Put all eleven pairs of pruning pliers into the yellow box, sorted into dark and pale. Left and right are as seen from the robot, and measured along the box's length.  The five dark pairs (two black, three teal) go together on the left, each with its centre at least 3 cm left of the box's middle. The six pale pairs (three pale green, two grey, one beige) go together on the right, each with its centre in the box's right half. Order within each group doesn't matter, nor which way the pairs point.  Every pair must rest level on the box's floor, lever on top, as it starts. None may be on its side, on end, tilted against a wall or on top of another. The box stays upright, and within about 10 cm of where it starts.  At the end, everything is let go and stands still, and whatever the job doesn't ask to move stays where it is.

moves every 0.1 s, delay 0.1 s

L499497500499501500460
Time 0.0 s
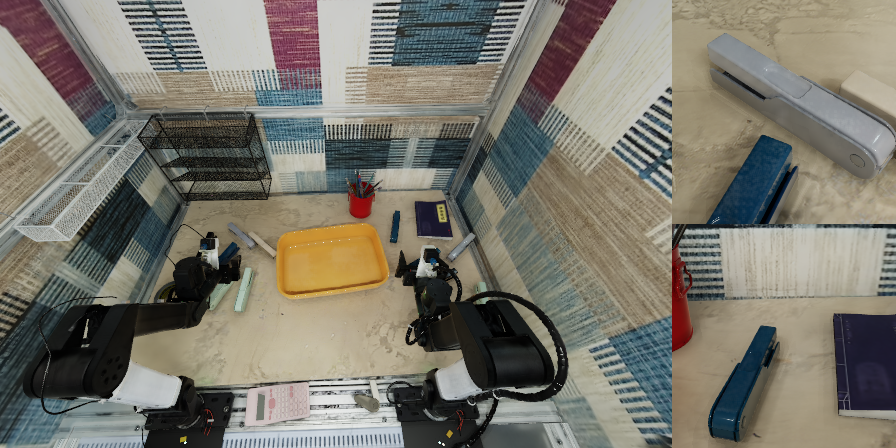C550 R559666359508508599600500492094 L406679365503543590600502495093

L498493500497501500460
L497488500496502500477
L496480502496504500500
L493477503495505501500
L493480500492506501500
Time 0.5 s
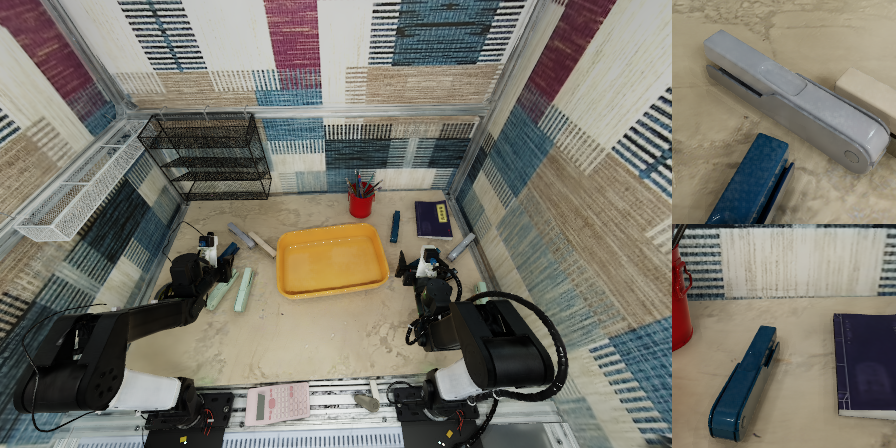C550 R559666359508508599600500492094 L405676365505547588600501493051

L494483498488507501500
L495484496486509502500
L495483495483510502500
L495483492481511502500
L495482490479512503500
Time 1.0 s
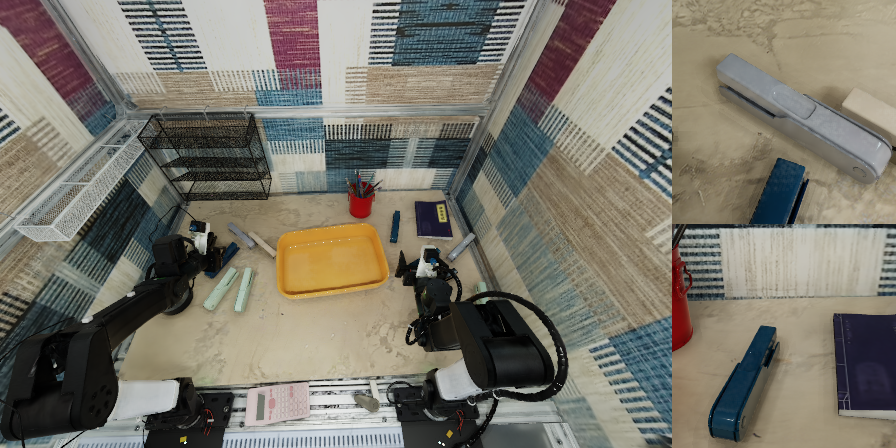C550 R559666359508508599600500492094 L402667367510557581599502486051

L495483488477513503500
L495486486475514504500
L495492484473515504500
L496494481472515504500
L496492479473514504500
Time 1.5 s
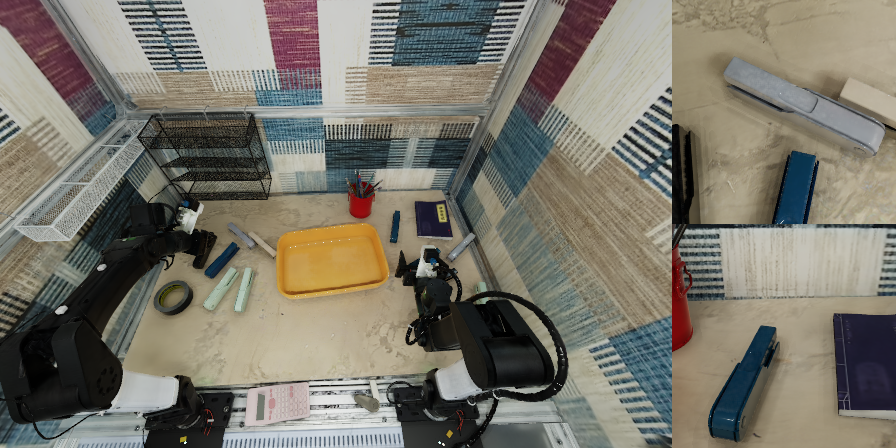C550 R559666359508508599600500492094 L398654369516573566596504472051

L496490479475513504500
L495490479476512504500
L495492479478511504500
L494493479480509504500
L494495479482507503500
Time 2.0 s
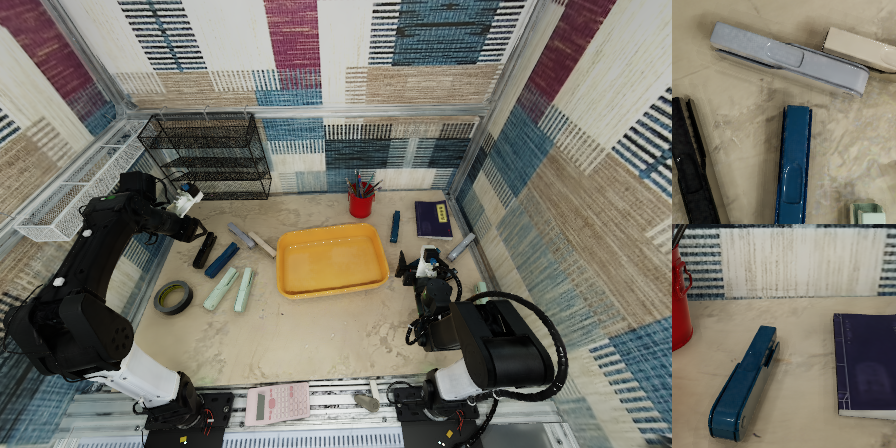C550 R559666359508508599600500492094 L396646368519587546591503458051

L493495481484506503500
L493496483487505502500
L494497485488504502500
L495498486490503502500
L495498489492503501500
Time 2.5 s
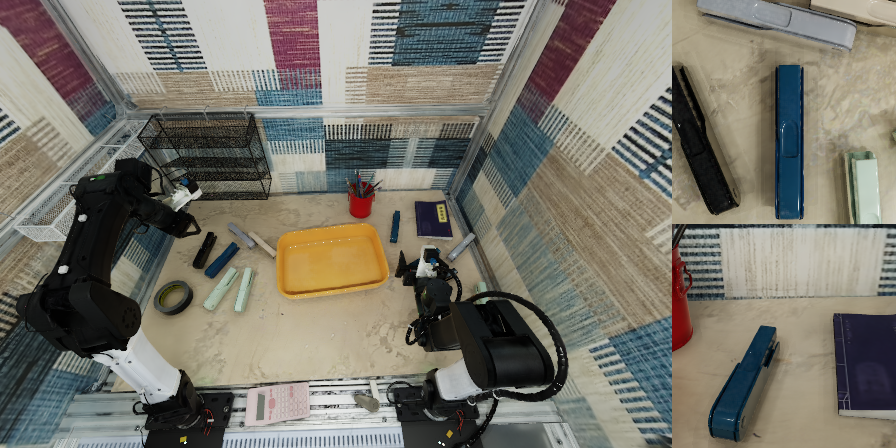C550 R559666359508508599600500492094 L394641366518592534588501452051

L496501489493502501500
L497503491494501500500
L497504492495500500500
L497504495496500500500
L496503496497500500500
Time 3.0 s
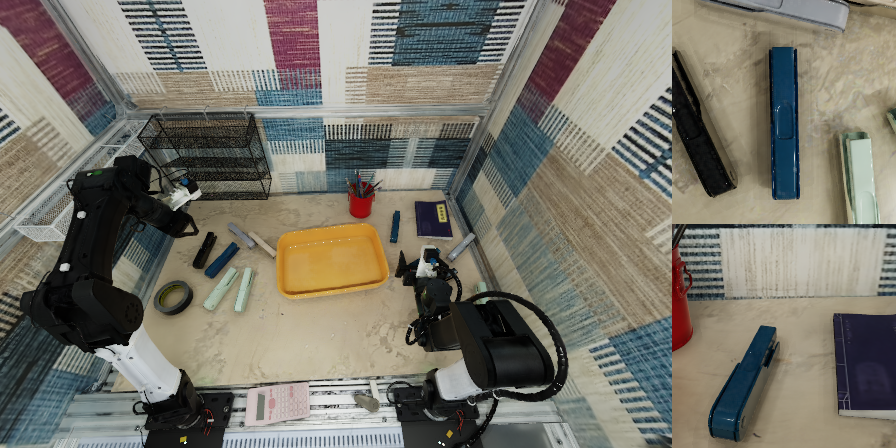C550 R559666359508508599600500492094 L394640364517594530587500451051

L497503496497500500500
L497502497
L498501498
hold
hold
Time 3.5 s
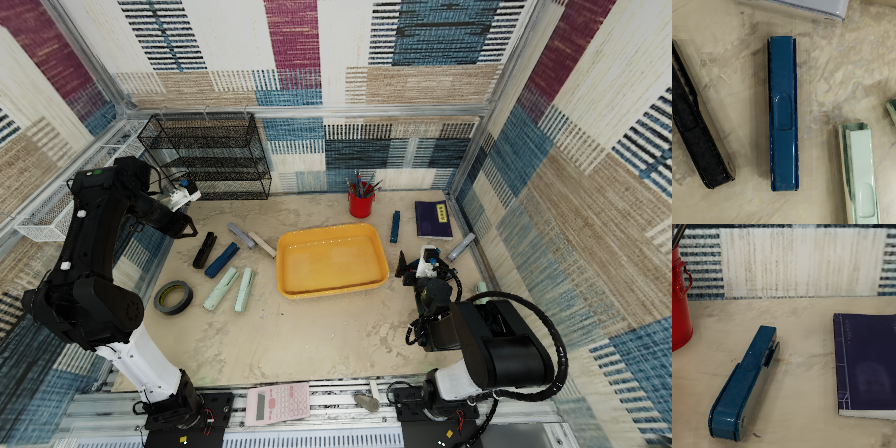C550 R559666359508508599600500492094 L393641363517595527587499451051

hold
hold
hold
L500510502500500500507
L501520504500500500507
L502541507
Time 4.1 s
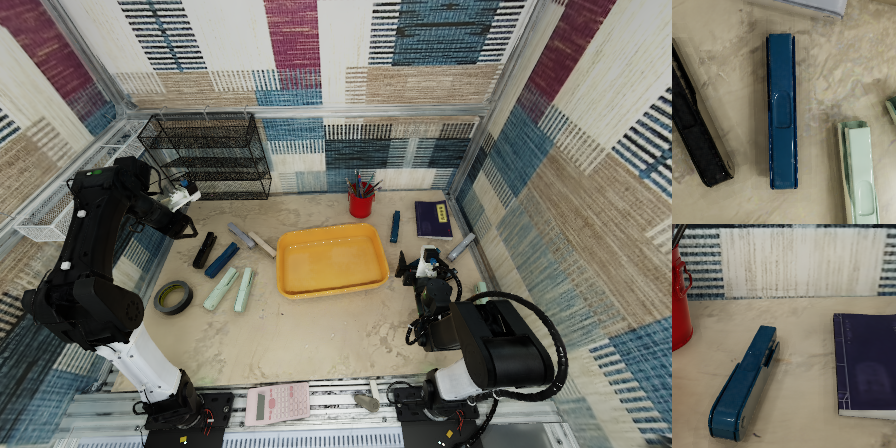C550 R559666359508508599600500492094 L393643363517595526587498451056

L504552510502499500500
L505558515505498501500
L506556521509498502500
L506550525511498502500
L506546527511498502500
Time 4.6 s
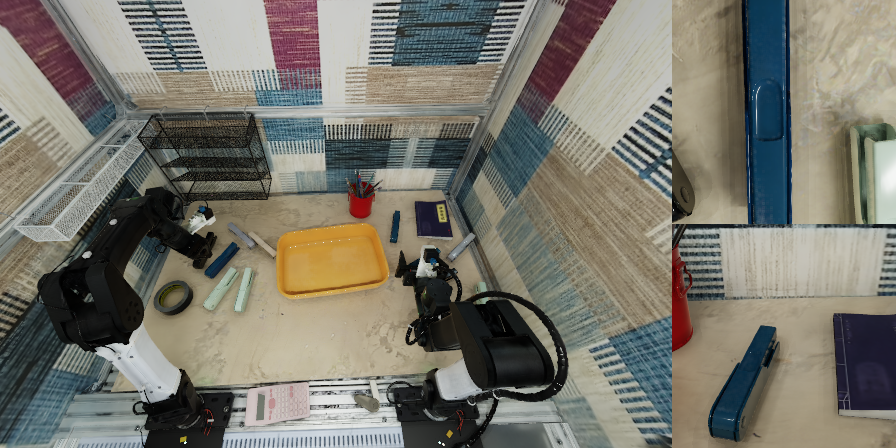C550 R559666359508508599600500492094 L394669362518597518587492452058

L505541527510498502500
L505542524508498501500
L506540518506498501500
L507534515505498500500
L506524513504499500500
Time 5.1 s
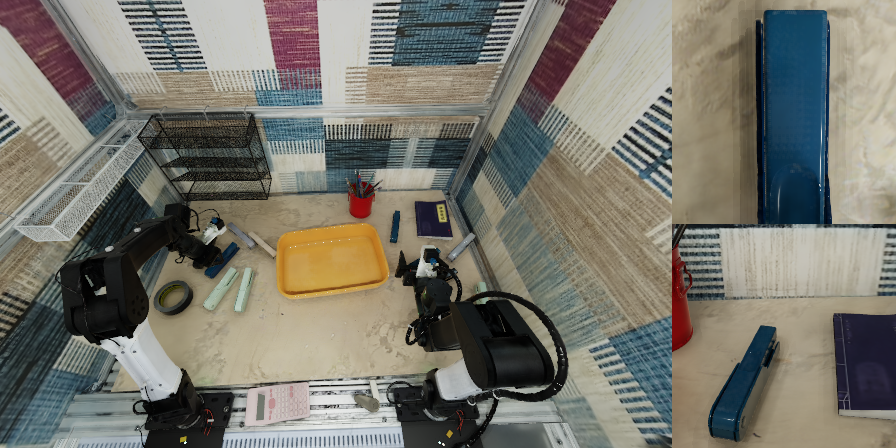C550 R559666359508508599600500492094 L395686367517596524588497452058

L506517512504499500500
L506511507
L506508503
L507506501
L507506500
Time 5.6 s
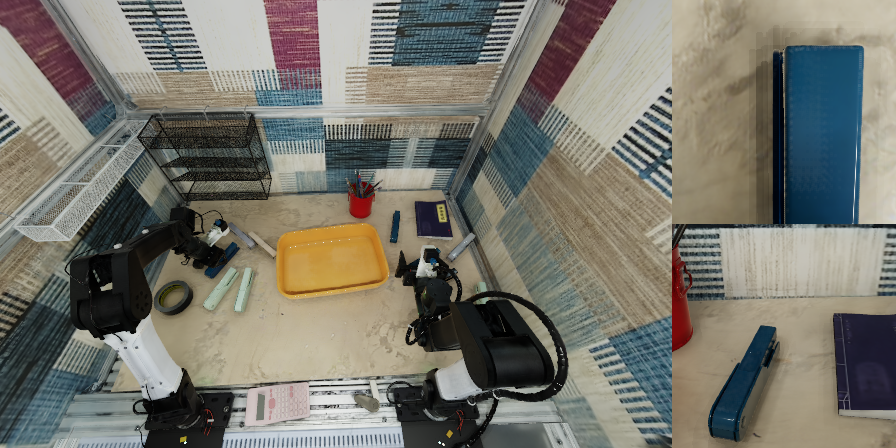C550 R559666359508508599600500492094 L395691371516595528588499453058

L507506499
L507506498
L505505499
L503502500
hold
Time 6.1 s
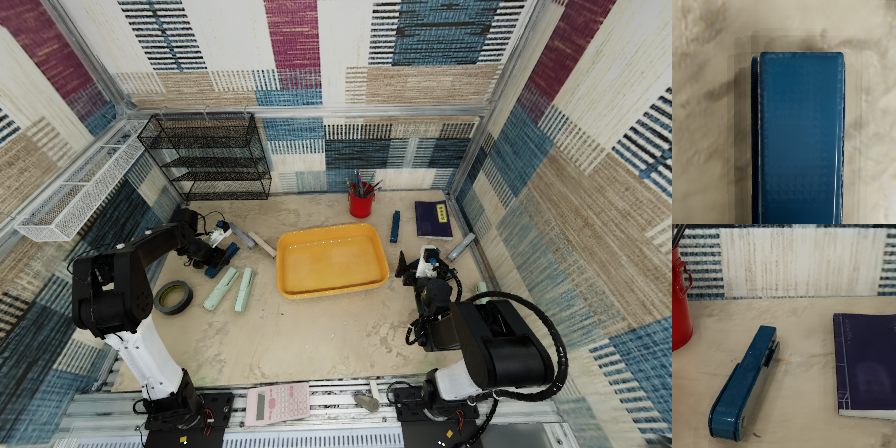C550 R559666359508508599600500492094 L396692370516595528588498453058

hold
hold
hold
R500500500500500500460 L500500499500500500460
R500500500500500500460 L500500499500500500460
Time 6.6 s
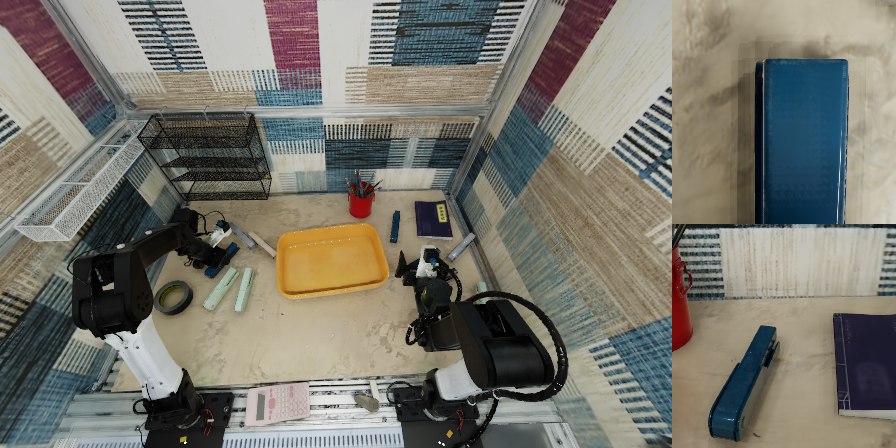C550 R559666359508508599600500492085 L396692371516595528588499453048

R500500500500500500476 L500500500500500500461
L499500499499500500475
L499500499499500500476
L500500499499500500476
hold
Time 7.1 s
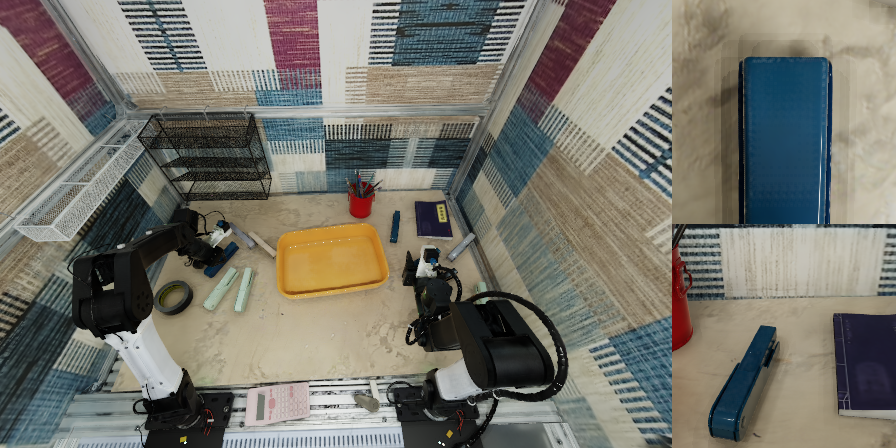C550 R559666359508508599600500492052 L397692371516594528588499453025

hold
R501498501499501500500 L499492499
R503496501498502500500 L500484499
R505492502497503500500 L500471500
R507488504497504500500 L500459502
R507487506496505500500 L506446503504497501490
R508489507494506500500 L512437501505494501490
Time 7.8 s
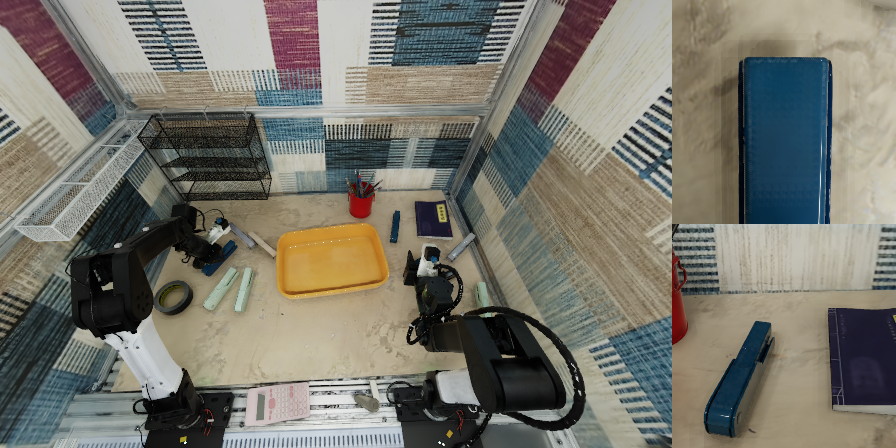C550 R559664359510511599599500490052 L396687370516595525589497454025

R510491507492507501500 L527437498507490501490
R512491507490508501500 L538439499508487501490
R513490506488510502500 L547454498508484501490
R514489506486511502500 L550465498508481502490
R517488506483514503500 L549475499509479502490
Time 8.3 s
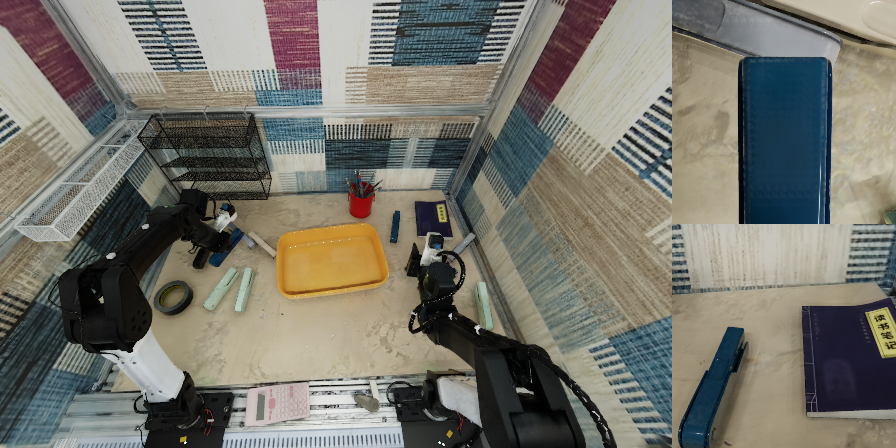C550 R563659362518519597598499482052 L411670369511594531592501462025

R518489505480516503500 L547480499509477502490
R519490503478518505500 L545483501510475503490
R519492501476518505500 L544482504512474503490
R521494500475519507500 L545482506513475503490
R522498499473520508500 L545483508513475503490
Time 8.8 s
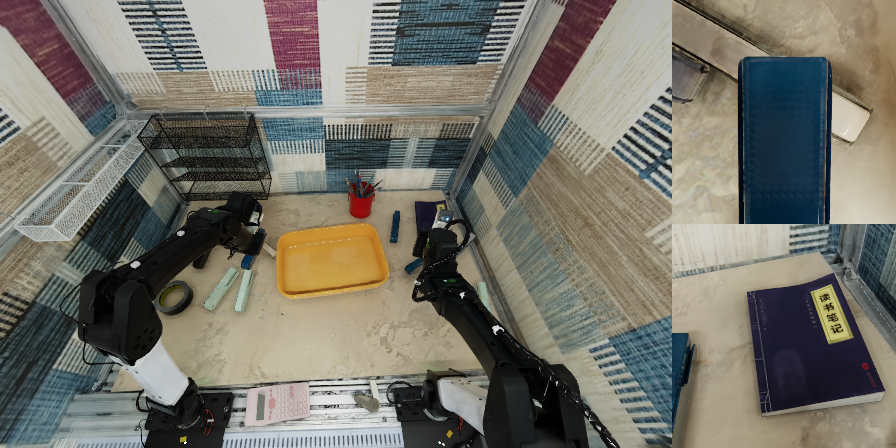C550 R569649367534538586593498464052 L435668365500593536598508480025

R524500497472521509500 L544487510512476503490
R525499495473522509500 L542494506510477503490
R526498494474522510500 L534497504508479503490
R526499492475522511500 L528497503507482503490
R525500491477520511500 L518495504506485503490
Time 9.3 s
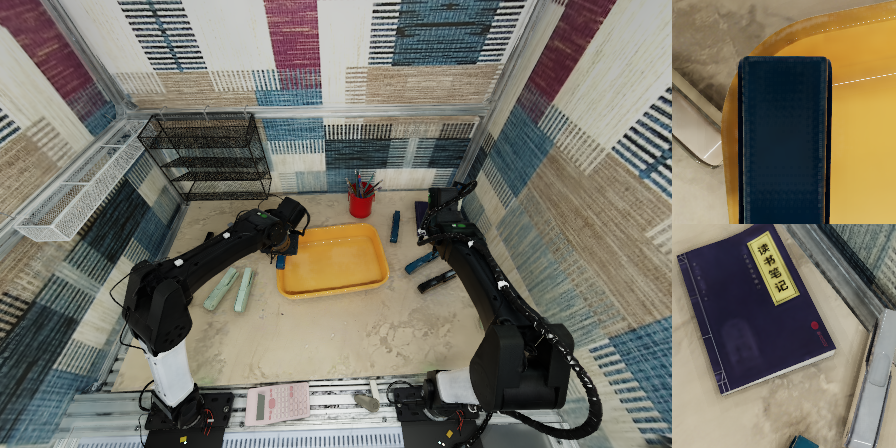C550 R577644372545564563583496445052 L457668366489590543599512501025

R523501490479519510500 L511494503506488503490
R520504490482516509500 L503493503505491502490
R517505491484513509500 L498492503504494502490
R514506492486511509500 L495491504504496502490
R513505494488510508500 L496491505504497502490
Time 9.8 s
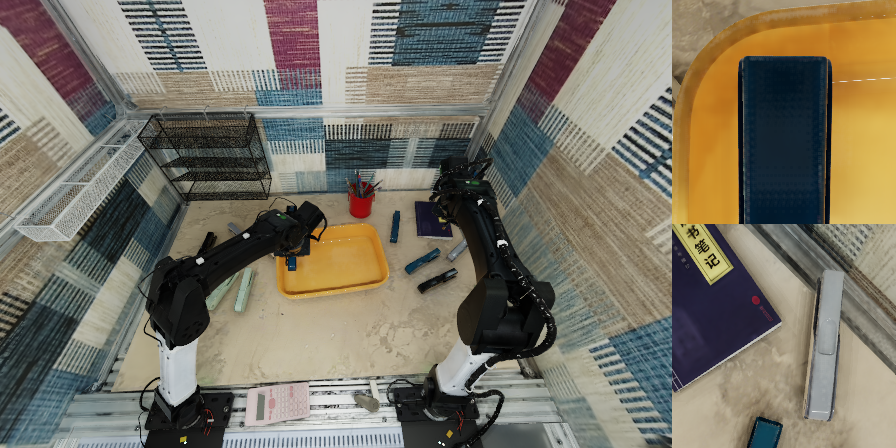C550 R586643375547579539571492430052 L462669365483588544598514511025

R509505494491508507500 L496492505504498501490
R507505494492506506500 L497492505503498501490
R504504493494504504500 L498493505503499501490
R501502495496502502500 L499493504
R500501495497501502500 L498497502
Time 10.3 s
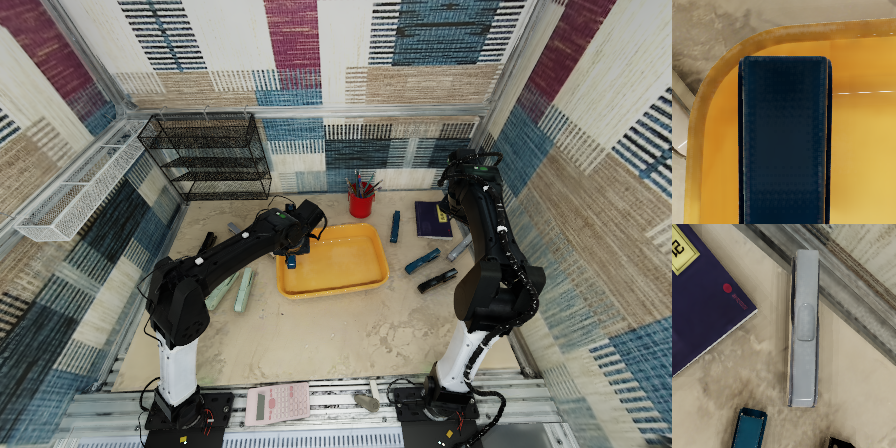C550 R590644375545585529565491425052 L461667366481587545598514513025

R499500496 L499500501
R500499497
R500499498
hold
hold
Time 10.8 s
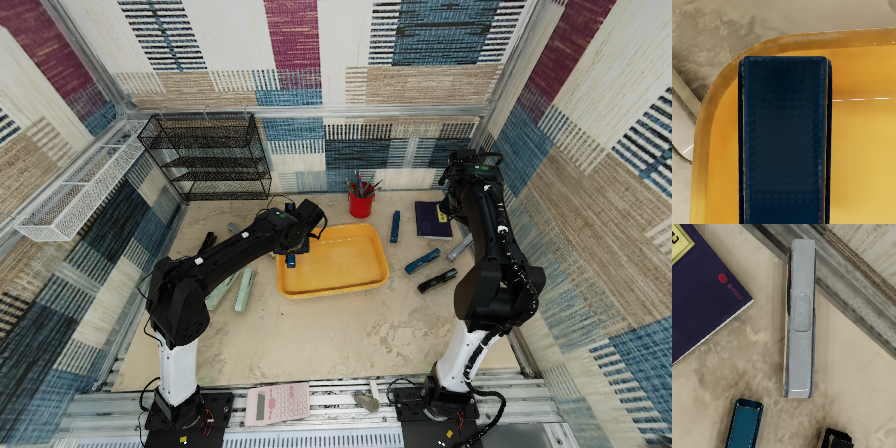C550 R590644374544586527565490425052 L461667367481587546598515513025

hold
hold
hold
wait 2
R506513504 L501508498496499499490
R512526508499501500500 L501515497492499498490
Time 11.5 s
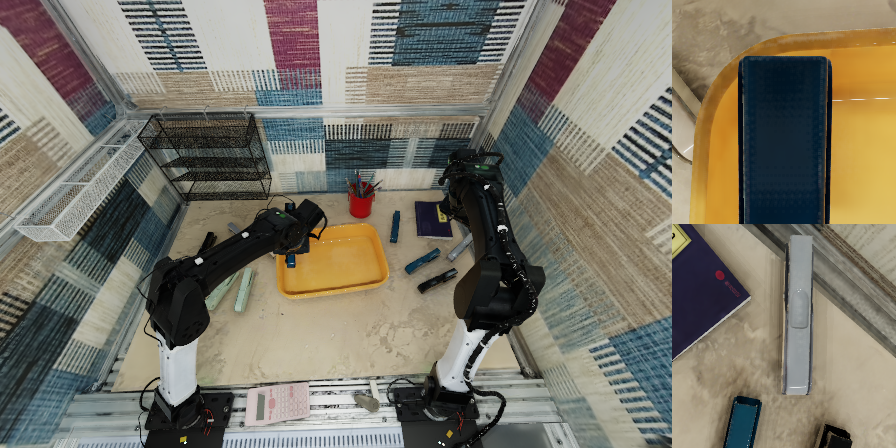C550 R590644373543586526565490425052 L461667367481587546598515513025

R521546513497501500500 L501526495489498498490
R526561517495500501500 L500534493486498497490
R527568521494499501500 L498537493486497497490
R527567522495499501500 L498537493488497497490
R523560522497498501500 L499535494492498497490
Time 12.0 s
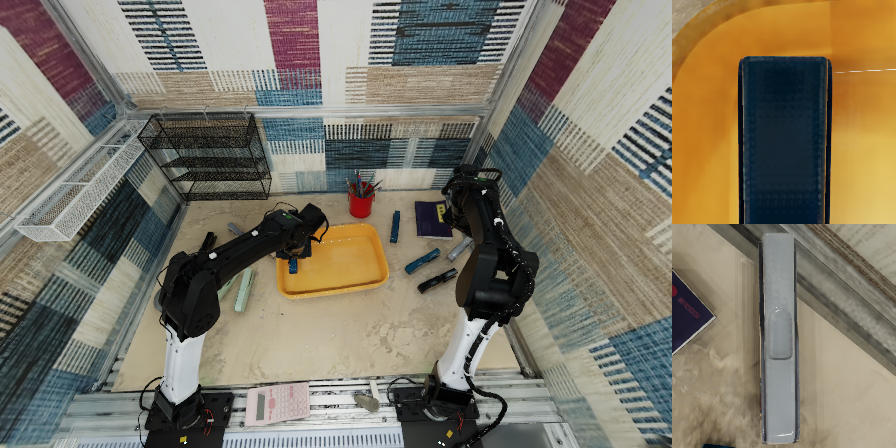C550 R599664377543589518562486423052 L461677366480591536598516512025

R520554519498498500500 L500534495495499497490
R517547514499497500500 L499531496497499497490
R514543511499497500500 L499527498498499497490
R510538508 L498520500498499498490
R508533506 L497515500498499498490
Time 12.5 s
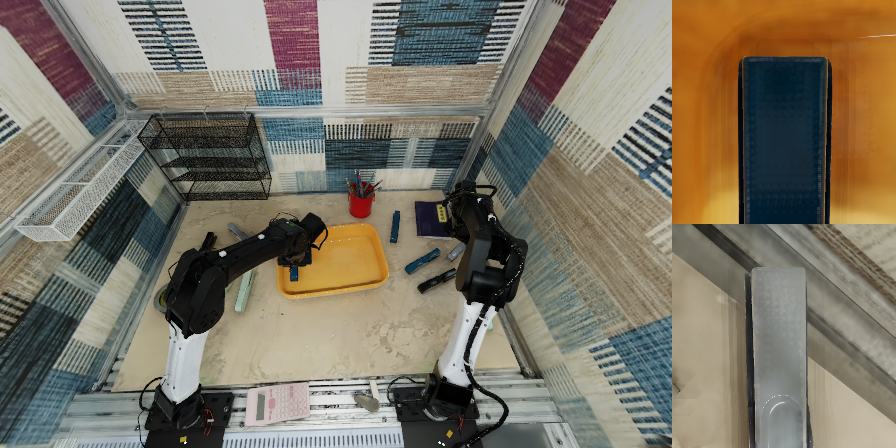C550 R607684382541590514561484423052 L461686364481593532598516512025

R505526504 L497512499
R503521502 L497510498
R502514502 L497509497
R500511500 L497509496
R499509500 L497509496
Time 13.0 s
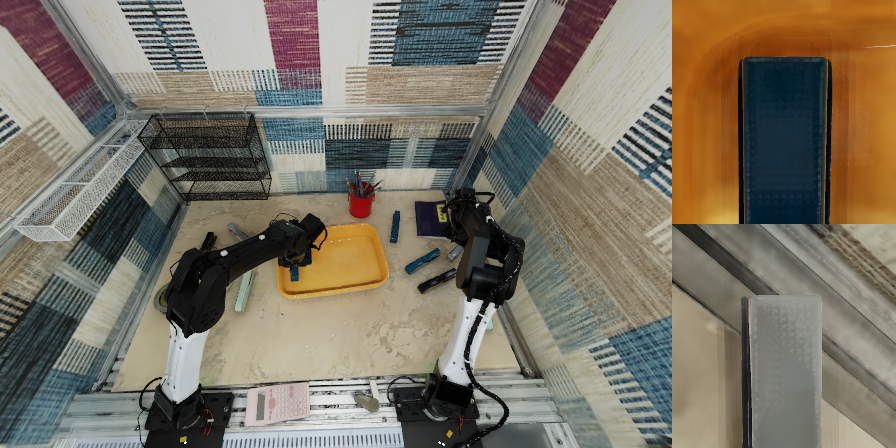C550 R609690383541590515562484423052 L461688365482593533598515513025

R499509498 L497508496497499499490
R498509497 L498507497
R498509497 L499505498
R499508497 L500503498
R499504499 L500502498
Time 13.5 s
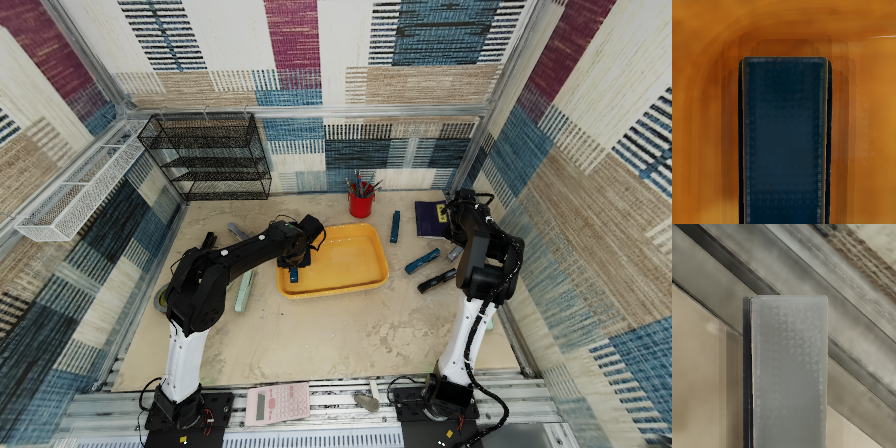C550 R609692383541590515563484424052 L460690364482594530598514513025

hold
hold
hold
hold
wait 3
R500500500500501500460 L500499501501500500514
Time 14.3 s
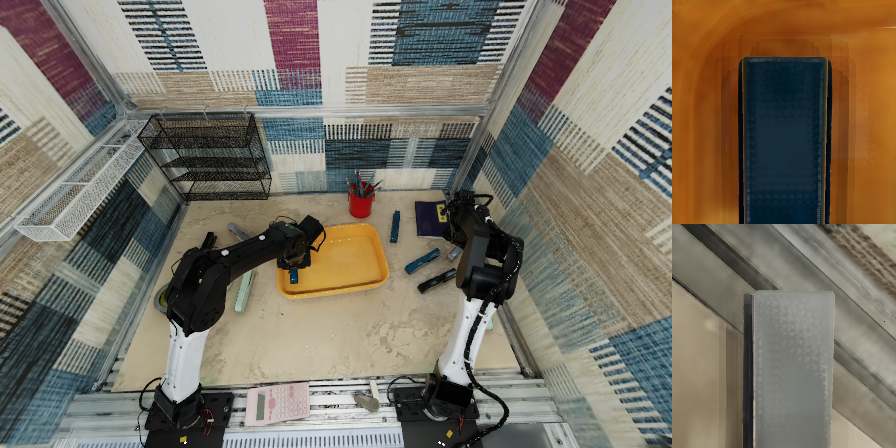C550 R609692383541590515563483424052 L460690364482594530598514513025

R500500500500501500460 L500499501500500500506
R500500500500501500468 L500498500500500500505
R500500500500500500474
R500500500500500500474
R500499500500500500474
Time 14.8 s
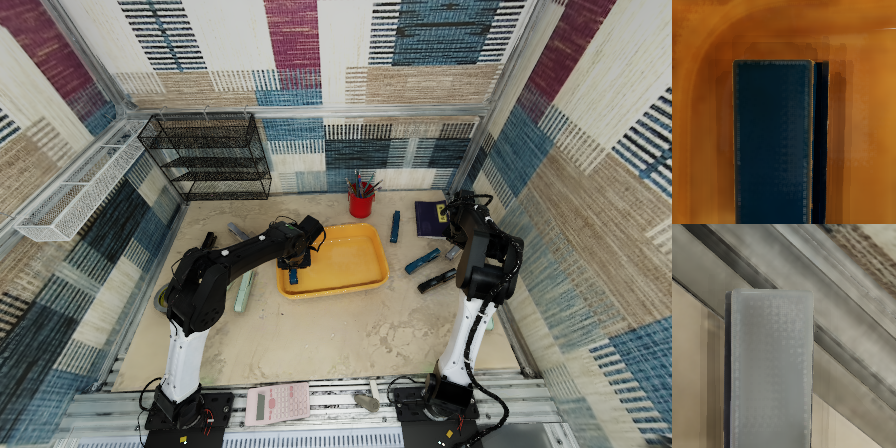C550 R609693383541590515563483424027 L460690364482594530598514513031

R500499500
R499493500 L501495502
R499486501 L501490503
R498472502 L502481503
R498459504 L502475503
R493443504502496499490 L499467500500501500500
R487435500501492499490 L496460498499502501500
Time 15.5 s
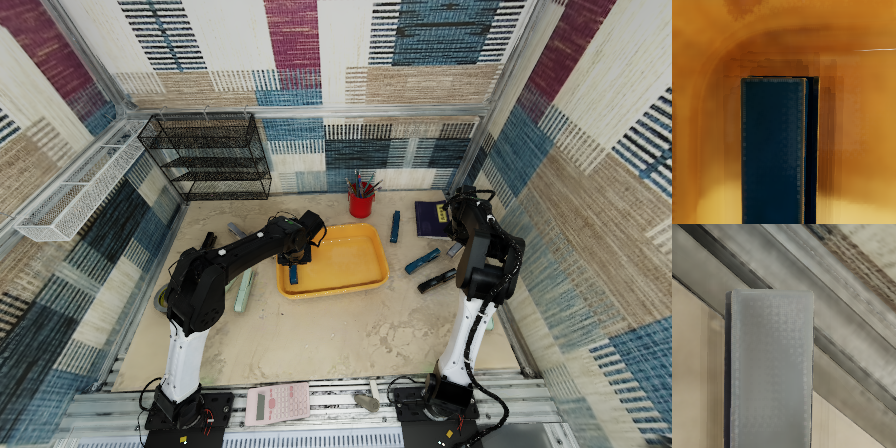C550 R610687383541590514563483424027 L461685366483594531598513513031

R462439494501485499490 L484455492498506500500
R440437493502479499490 L473448488498509498500
R421447492504473499490 L456452480498513497500
R413462491504469499490 L445460475497516496500
R414477489504468499490 L440474471496520496500
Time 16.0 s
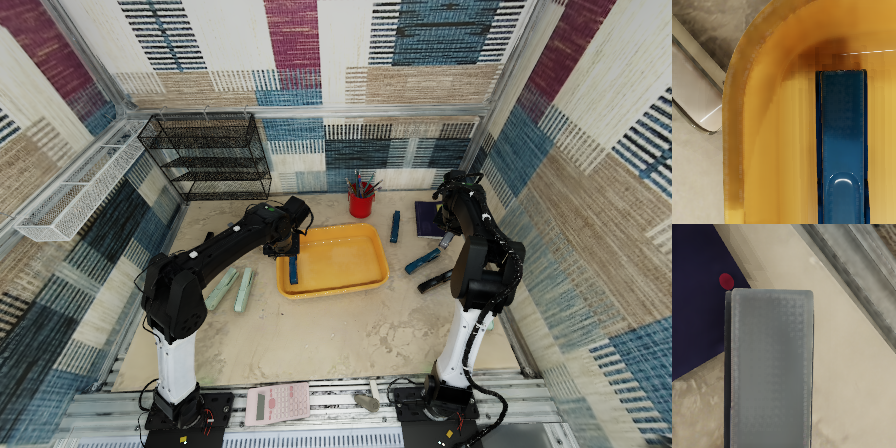C550 R591671382537590522578483440027 L452670363486594530599512508031

R417483493505467499490 L442484474496524495500
R418481497507467499490 L445491476497527494500
R418477500509467500490 L447492477498529493500
R417477500510468501490 L449494479499529493500
R416479499510469501490 L450495479499529493500
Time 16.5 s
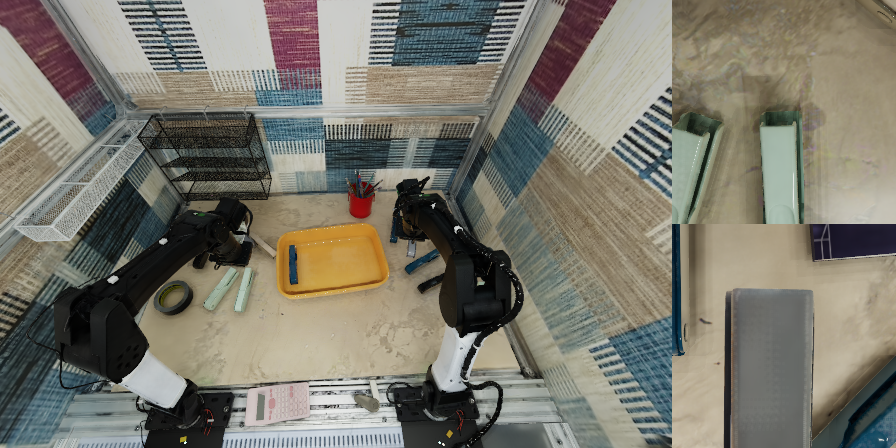C550 R556670377525590535596482478027 L423665351496597523599507489031

R420485498509473502490 L457499481500526494500
R425488498508476502490 L464502482500524495500
R442490499507483502490 L477503484500521496500
R456491501507488502490 L485501488501518496500
R475492503505494502490 L495499493502514497500
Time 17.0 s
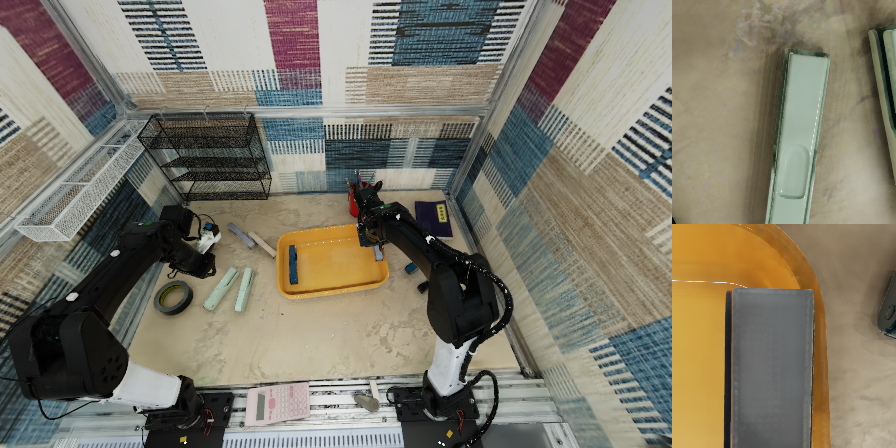C550 R526669374511589545598483510027 L403667344505598519595501470031

R488493505504497502490 L502497495502510497500
R495494505504499501490 L506495497503507497500
R496494505504499501490 L506495498502505497500
R497494505503499501490 L505495498502504497500
R497494505503499501490 L505496498502504498500
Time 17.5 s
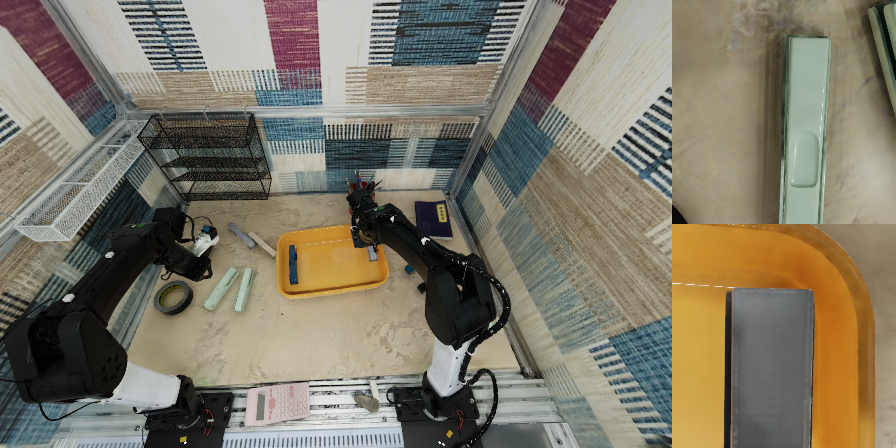C550 R522669374509588546598484513027 L401667343507598518593500463031

R497495504 L504496498502503498500
R497495503 L502497498
R498495502
R499496501
R499496500
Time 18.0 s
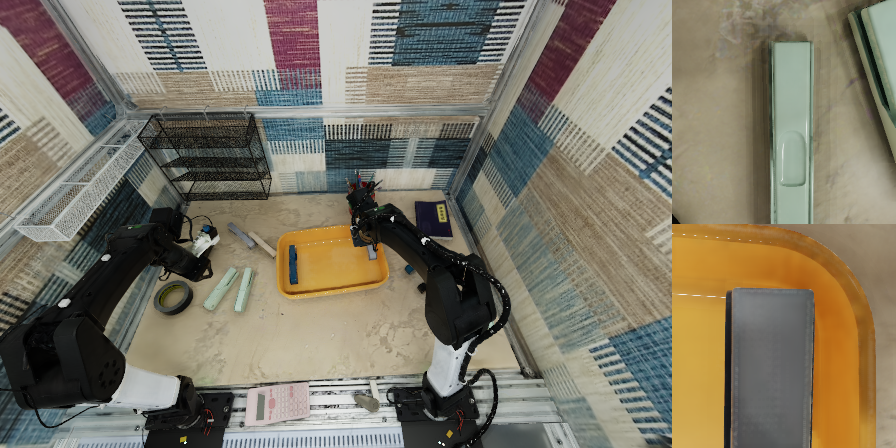C550 R522668375508587548598484513027 L402666342510597520592499460031

R499497500
R499497500
R499497500
R500497500
R500497500
R500497500
R500497500
R500497500
R500497500
R500497500
R500497500
R500497500
R500497500
R500497500
R500498500
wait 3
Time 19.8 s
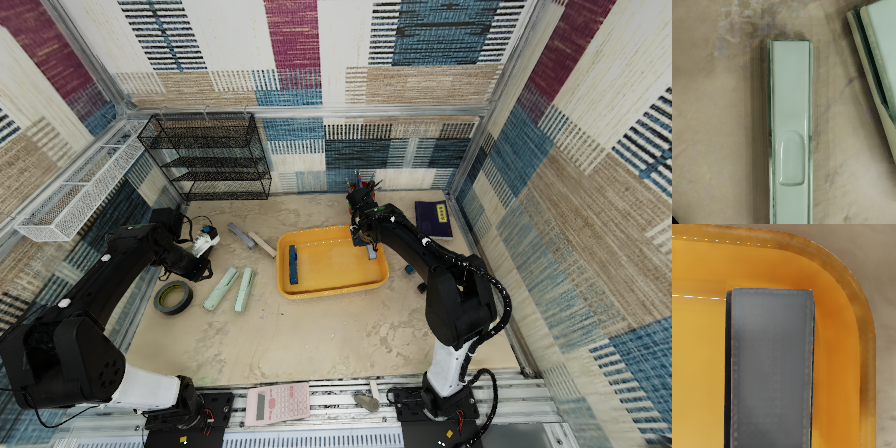C550 R522668375508587548598484513027 L402666342510597520592499460031

R500507501499500500490 L498511493500500500520
R499515502497500499490 L496521486500500500520
R498526502495501499490 L493533479501500500510
R498536503494501499490 L492534481504501501500
R497547503493501499490 L493533491507502501500
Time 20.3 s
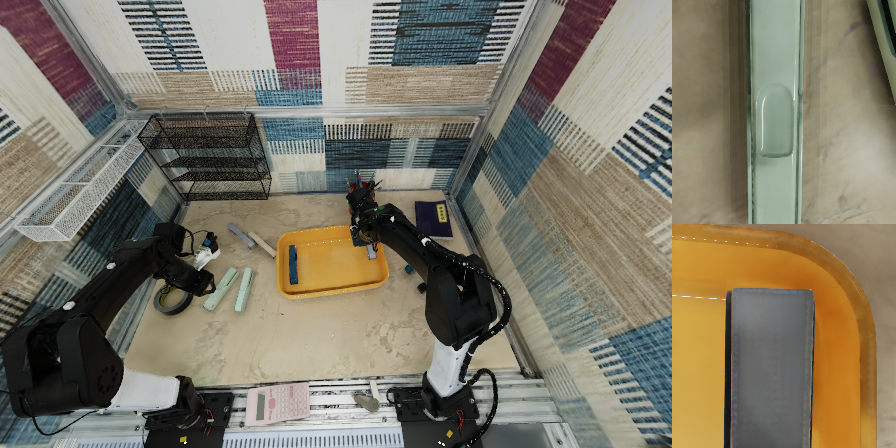C550 R522668375508587548598484513027 L401676334511599513592495462050

R498552502493501499490 L495532500509503501500
R499554499494501499490 L497526511509503501500
R500555497495501499490 L499522516510502501500
R501548498496501500490 L500514520509502501500
R502542498496501500490 L501513517507502500500
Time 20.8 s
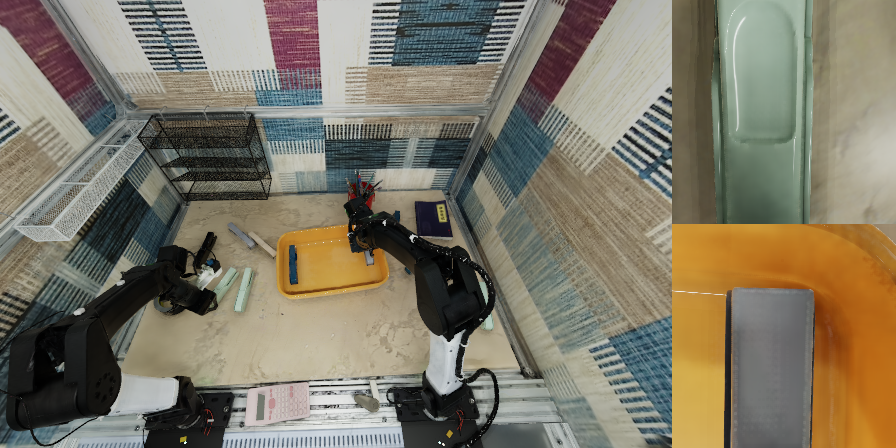C550 R521680376509589545598483514027 L399689329510598515592497462050

R503534499497501500490 L501506515505502500500
R505530498497501500490 L502502512505502500500
R506528497496501499490 L502499510504502500500
R506527496495501499490 L503499508503502500500
R505525495495501499490 L503499506503502500500
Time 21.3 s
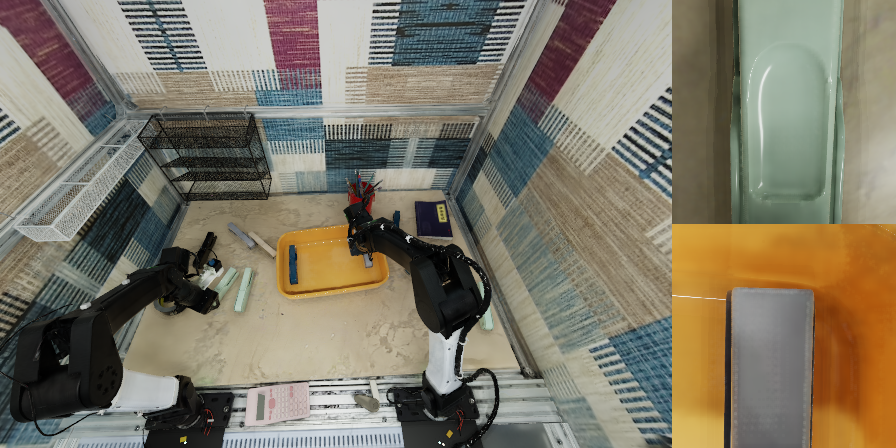C550 R520684377507588547598484514027 L399692331509598518592498462050

R505526494494501499490 L503500506503502500500
R505526494494501499490 L502500505
R506526494494501498490 L502500503
R505523493494501498490 L502500502
R504514495496501499490 L502500500
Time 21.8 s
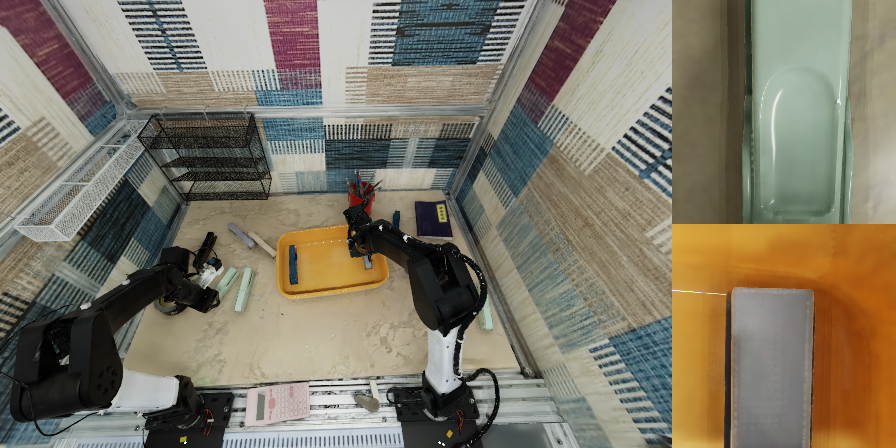C550 R521688377508589544598484514027 L399692333509598520592499461050

R502504498
hold
hold
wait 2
R500499500500500500514 L500500500500500500460
R500499500500500500505 L500499500500500500460
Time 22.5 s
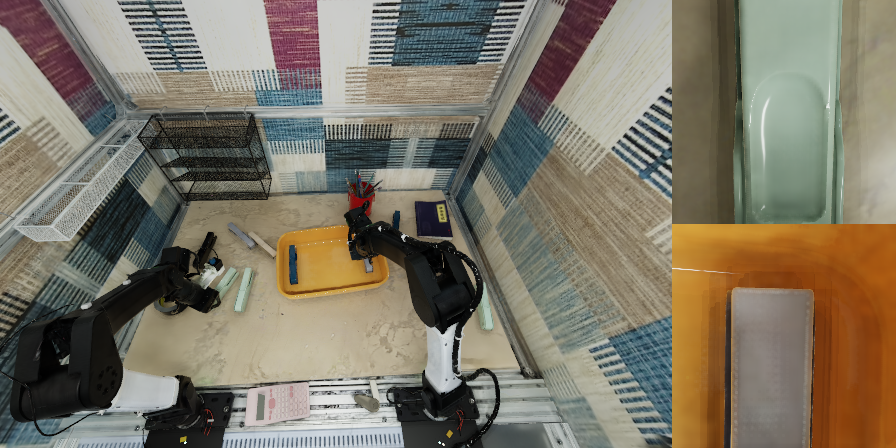C550 R521691376509590542598484514027 L399692333510597520592499460040

L500499500500500500469
L500500500499500500476
L500500500499500500476
L500500500499500500476
hold
R500495501 L500486500
R499491503 L500472500
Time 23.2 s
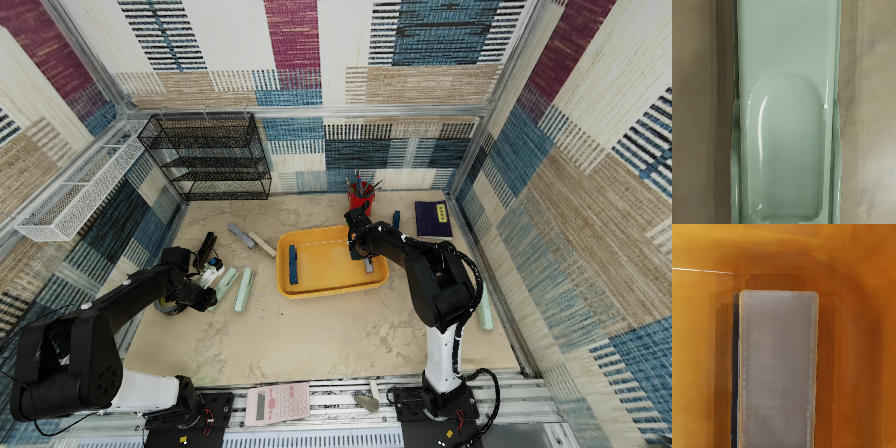C550 R521691376509590542598484514032 L399692333510597520592499460025

R499483503 L505449501500503500490
R498475505 L511431503502505500490
R499467505 L535433502502511500490
R499461503 L556446499500515499490
R504452503501503501500 L573471494497519499490
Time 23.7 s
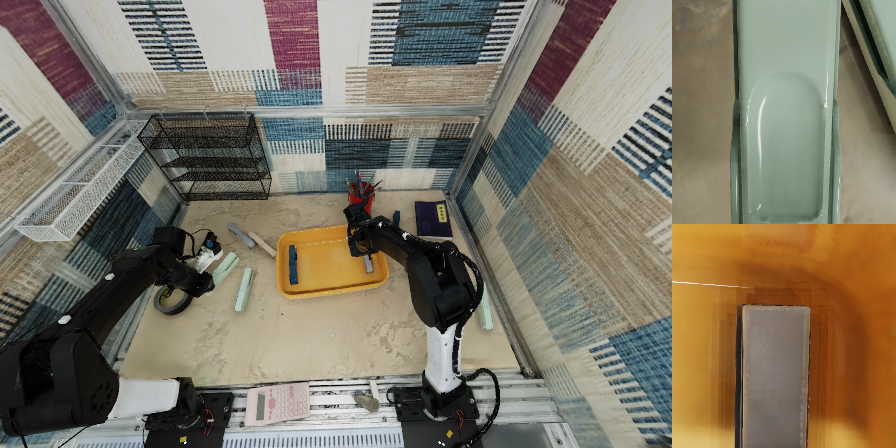C550 R521686377509591541598484514032 L406672337512597523587501451025

R507445504501506503500 L575486495497518499490
R519444512501510504500 L574494501498518500490
R530448517501513505500 L574496508500518500490
R542463523499515505500 L576495513502518499490
R547479525497517506500 L577493515503519499490
